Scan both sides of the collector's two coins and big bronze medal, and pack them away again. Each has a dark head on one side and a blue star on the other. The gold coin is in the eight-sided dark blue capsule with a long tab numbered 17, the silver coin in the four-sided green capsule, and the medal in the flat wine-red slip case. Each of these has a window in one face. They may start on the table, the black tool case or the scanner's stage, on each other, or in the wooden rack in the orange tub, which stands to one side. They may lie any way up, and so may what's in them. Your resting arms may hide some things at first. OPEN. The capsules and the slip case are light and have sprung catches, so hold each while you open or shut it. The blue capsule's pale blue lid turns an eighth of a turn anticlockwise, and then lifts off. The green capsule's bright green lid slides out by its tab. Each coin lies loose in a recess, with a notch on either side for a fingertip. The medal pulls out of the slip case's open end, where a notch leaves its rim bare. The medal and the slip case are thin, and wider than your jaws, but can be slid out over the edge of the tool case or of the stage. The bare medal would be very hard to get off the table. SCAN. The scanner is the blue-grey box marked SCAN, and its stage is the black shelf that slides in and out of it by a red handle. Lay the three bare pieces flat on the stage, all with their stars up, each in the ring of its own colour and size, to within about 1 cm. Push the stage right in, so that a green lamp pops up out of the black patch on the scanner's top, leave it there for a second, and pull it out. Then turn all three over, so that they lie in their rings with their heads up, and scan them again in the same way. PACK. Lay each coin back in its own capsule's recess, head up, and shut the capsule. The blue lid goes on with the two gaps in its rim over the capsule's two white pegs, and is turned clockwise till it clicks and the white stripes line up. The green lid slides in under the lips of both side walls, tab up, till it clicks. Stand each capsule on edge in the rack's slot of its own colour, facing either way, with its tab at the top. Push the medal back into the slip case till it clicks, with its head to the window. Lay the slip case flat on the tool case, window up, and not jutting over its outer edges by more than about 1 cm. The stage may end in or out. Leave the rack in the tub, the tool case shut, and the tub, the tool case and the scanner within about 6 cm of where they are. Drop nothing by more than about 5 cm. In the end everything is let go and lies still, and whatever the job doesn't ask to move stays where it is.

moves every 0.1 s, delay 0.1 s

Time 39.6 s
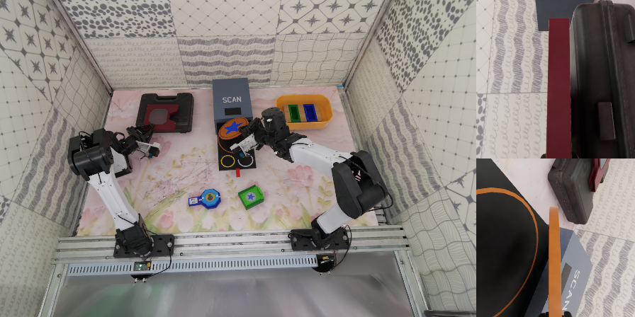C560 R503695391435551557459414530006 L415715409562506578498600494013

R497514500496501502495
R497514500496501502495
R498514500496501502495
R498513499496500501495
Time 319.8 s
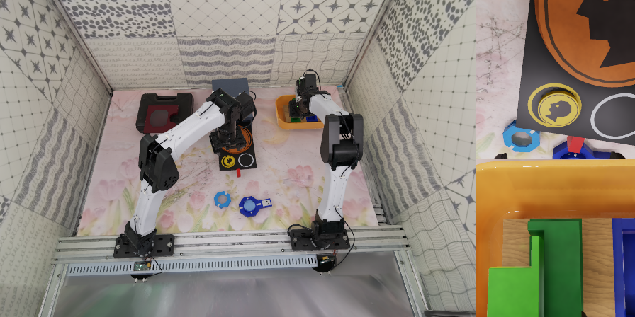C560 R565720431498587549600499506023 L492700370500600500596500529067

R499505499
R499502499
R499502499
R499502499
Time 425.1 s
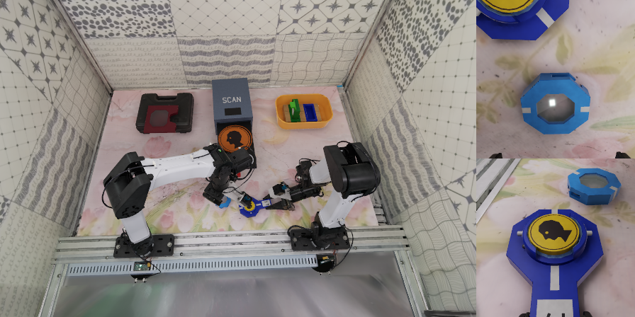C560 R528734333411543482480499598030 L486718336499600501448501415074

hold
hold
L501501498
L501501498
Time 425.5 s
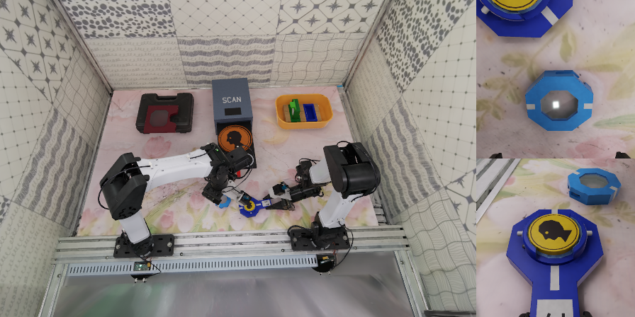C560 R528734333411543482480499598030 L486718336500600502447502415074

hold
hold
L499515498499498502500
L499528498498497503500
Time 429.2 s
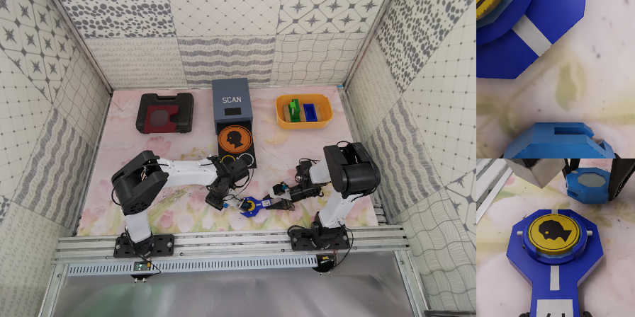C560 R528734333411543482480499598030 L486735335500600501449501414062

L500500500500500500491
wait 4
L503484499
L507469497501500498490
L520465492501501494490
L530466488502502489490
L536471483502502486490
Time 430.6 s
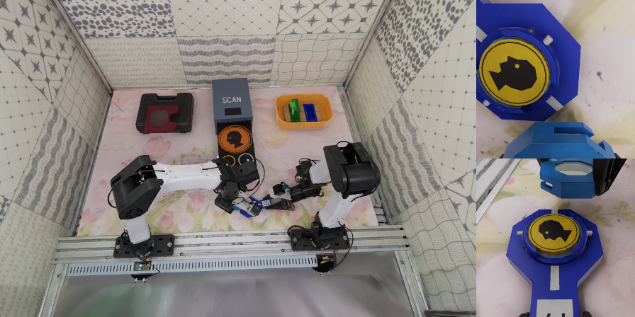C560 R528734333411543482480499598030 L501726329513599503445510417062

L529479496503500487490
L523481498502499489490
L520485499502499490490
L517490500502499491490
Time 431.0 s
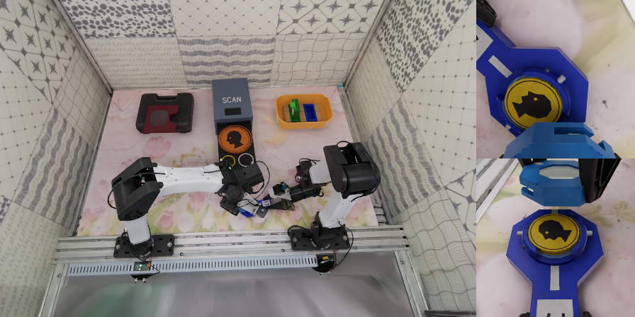C560 R528734333411543482480499598030 L505724328518598504446513417062

L514494500502500492490
L513497499501500493490
L510500498501500494490
L508503497501500495490
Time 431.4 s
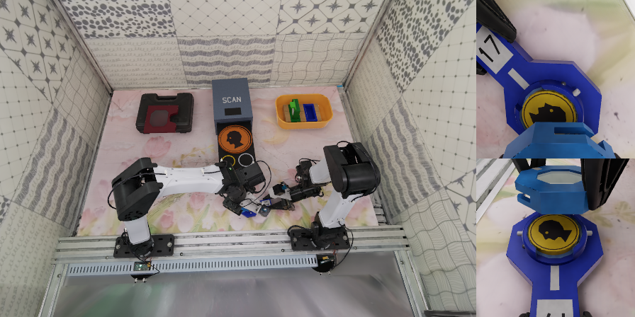C560 R528734333411543482480499598030 L507724329522597505447517417062

L506503497500500497490
L505501498
L505499499
L505499499
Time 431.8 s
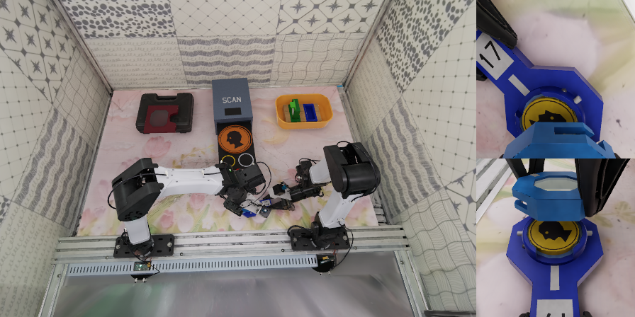C560 R528734333411543482480499598030 L508725328523597505447517417062

L505499499
L504499499
L504500499
L503500499
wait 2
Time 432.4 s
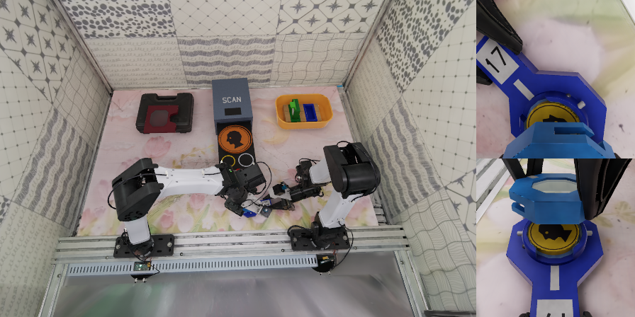C560 R528734333411543482480499598030 L509724328525597505447518417062

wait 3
L499505500
L500510500
L500514500501500500490
L500515500
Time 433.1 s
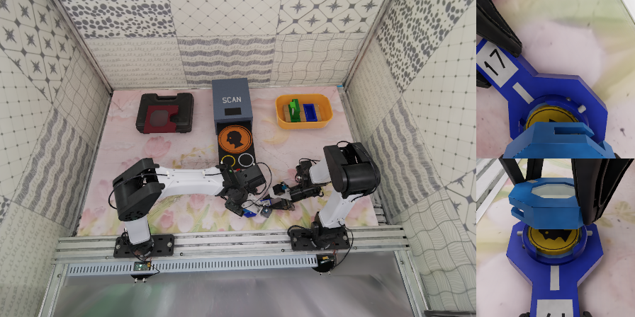C560 R528734333411543482480499598030 L509727328525597505447518417062

L506506502
L513497505502499498490
L515493507502499498490
L516493507502499498490
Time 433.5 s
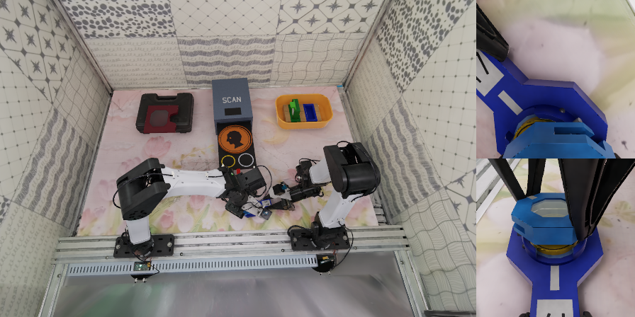C560 R528734333411543482480499598030 L510729328524597505447518417062

L509498505
L502505503502499501490
L500506502
L500507502
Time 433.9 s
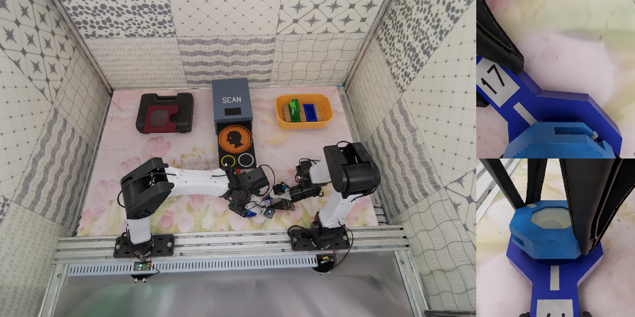C560 R528734333411543482480499598030 L512729329525597506448518417062

L500507502
L500507502
L502505503501500503490
L505502504501500505490
L505503504500500508490
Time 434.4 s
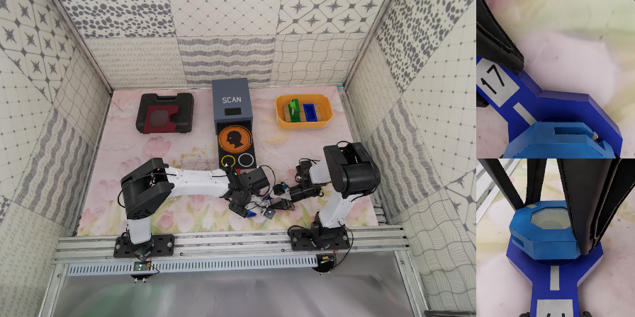C560 R528734333411543482480499598030 L512729329523597506447517417062

L504503504500500509490
L504503504500499509490
L504503504500499509490
L504503504500499509490
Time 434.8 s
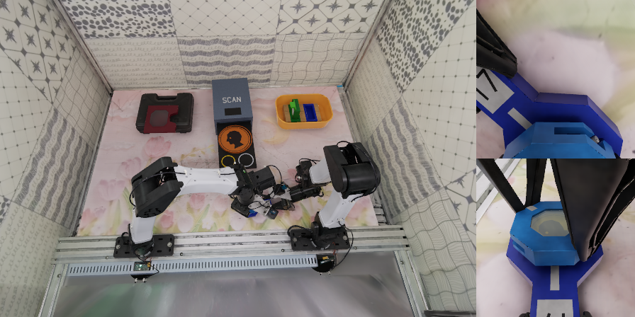C560 R528734333411543482480499598030 L512730329512599503446510417062

L504503504500500508490
L503501504501500508490
L503500504500500508490
L503500504501500506490
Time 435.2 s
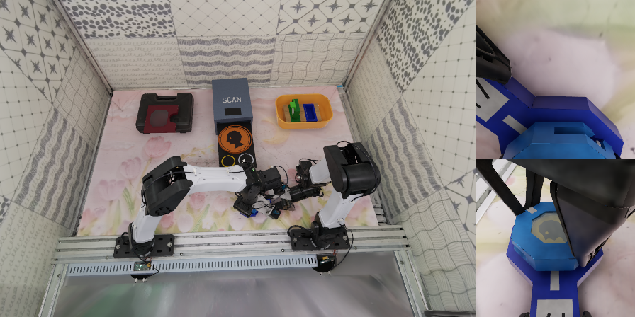C560 R528734333411543482480499598030 L512731329501600501445502416062

L503499504501500503490
L502501502
L501503501500500500490
L500504500
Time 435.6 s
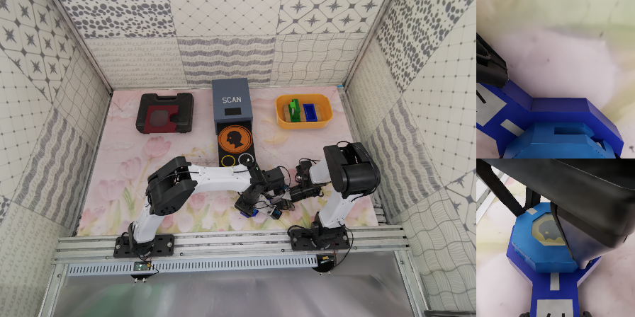C560 R528734333411543482480499598030 L512731329500600501445501417062

L500504500
L500504500
L500504500
L500504500
L500504500
L500504500
L500504500
L500504500
L500504500500507500490
L500504500500514501490
L500504500500521501490
L501504499500526500490
L501504499500528500490
L501504499500529501490
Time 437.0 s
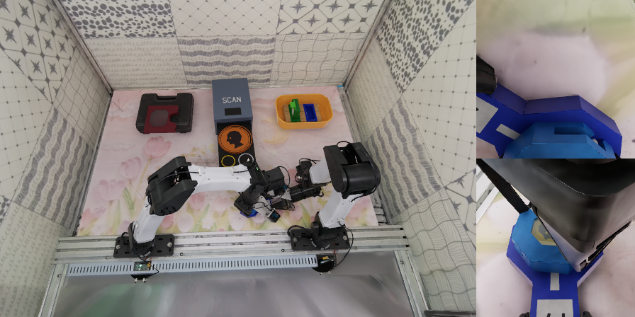C560 R528734333411543482480499598030 L512731329500600501429501430062

L500504499500530501490
L501504499500530500490
L501504499500530500490
L501504499500531501490
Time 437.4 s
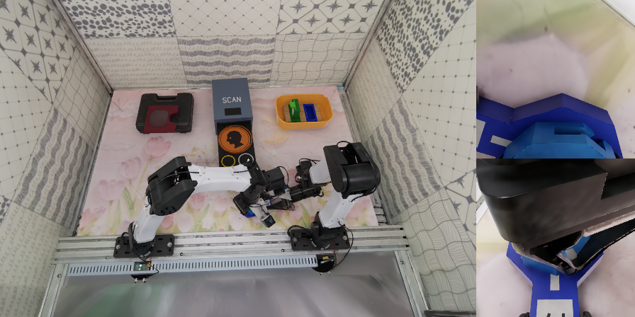C560 R528734333411543482480499598030 L512731329500600501415501447062

L500504499500531501490
L500504499500531500490
L501504499500530500490
L501504499500530500490
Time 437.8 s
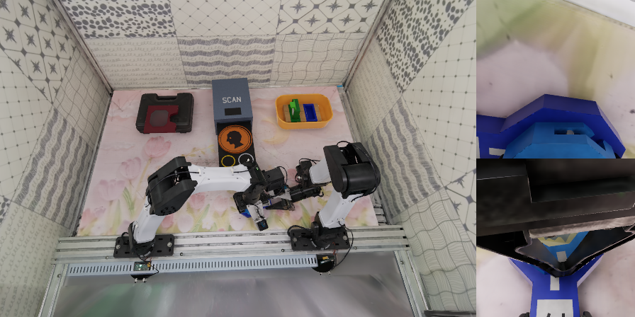C560 R528734333411543482480499598030 L512731329500600501405500470062

L501504499500523500490
L501504499500516500490
L501504499500506500490
L501505499500500500490
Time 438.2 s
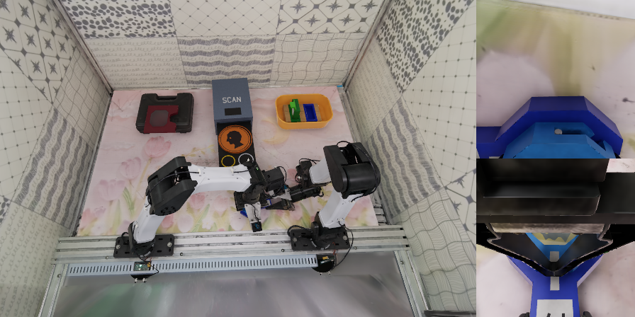C560 R528734333411543482480499598030 L512731329500600501402500482062

L501504499
L501504499
L501504499
L501504499
L501505499
L501504499
L501504499
L501504499
L501504499
L501504499
L501504499
L501504499
L501504499
R500500500499500500523 L501504499
R500500500499500500523 L501505499
R500500500499500500516 L501504499
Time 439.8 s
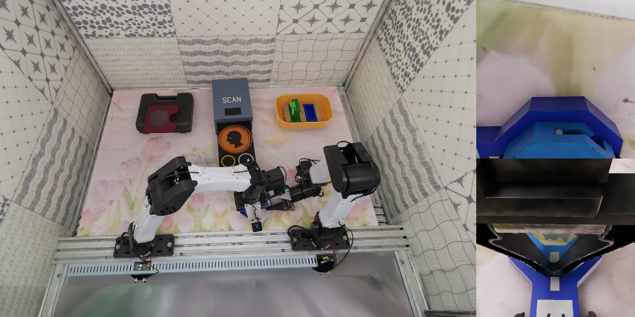C560 R528734333411543482479497598051 L512731329500600501402500482062

L501504499
L501504499
L500504499
R510493502495501497500 L500489502
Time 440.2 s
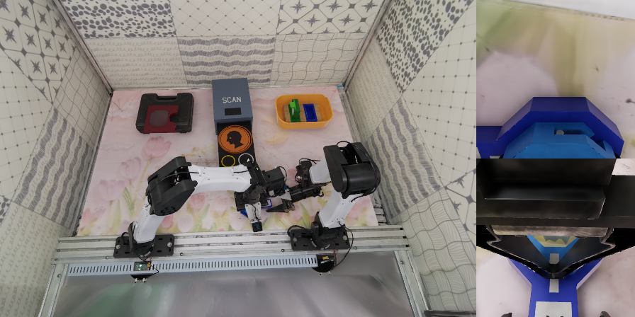C560 R528734333411543482479497598051 L512731329501600502402501482062

R520487503492501494500 L500475505499500499490
R520487501492501494500 L500472505
R521487494491499493500 L505464515500499493490
R521487489490498492500 L506458521500499489490
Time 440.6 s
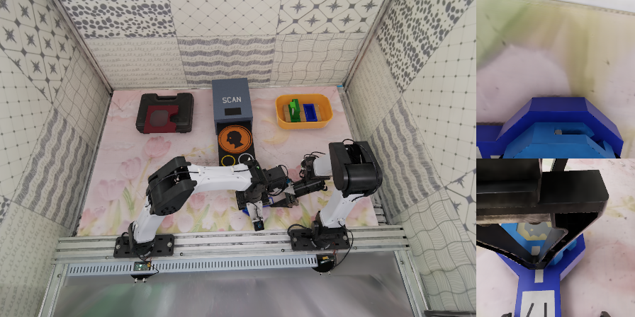C560 R533731337413546482482504598051 L514729330503600501402503482062

R522485492490498492500 L508453528501499486490
R515475500490504492500 L515441538503498479490
R507467505488510493500 L522430544504499473490
R502473503490509495500 L520437532504500476490
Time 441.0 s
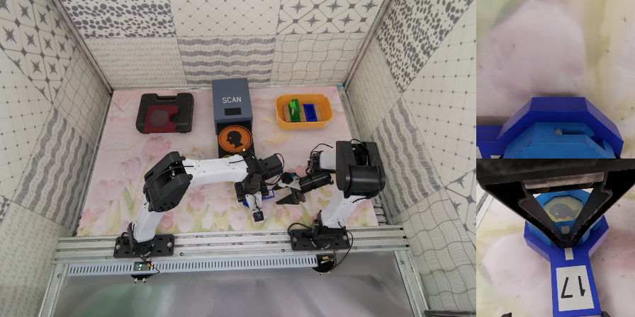C560 R537725340415550483485508599051 L514724338511599501403511479062

R500472507487514495500 L525433536505500473490
R499472509483518495500 L531429540506500470490
R500476507486516496500 L530434534506500472490
R499484503490510498500 L529438526507501475490
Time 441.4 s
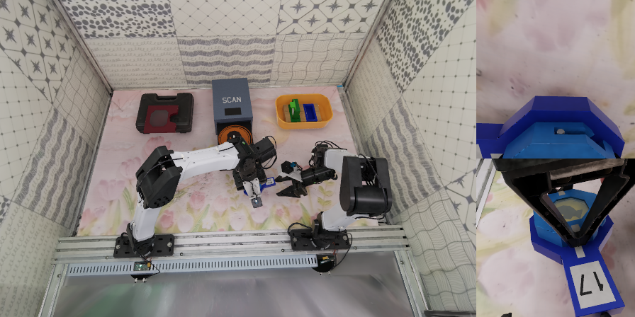C560 R538715346416554494502513599052 L515717348523597501406523476062

R498482504488512498500 L532433531508501471490
R498487502489509499500 L530437525508501474490
R498488501492507499500 L531438522508501474490
R496481507492510498500 L534428533509500469490
